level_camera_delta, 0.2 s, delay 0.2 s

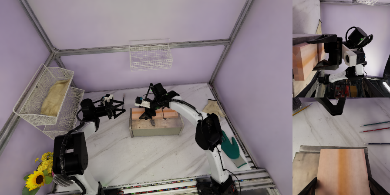R -45 719 460, -77 64 -5, -6 1 100, 72. L -146 641 448, 97 1 25, 1 -100 3, 61. Camera 882, -1 78 63, 100 2 0

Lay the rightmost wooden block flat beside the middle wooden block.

R503503499499501499518 L500500500500500500501
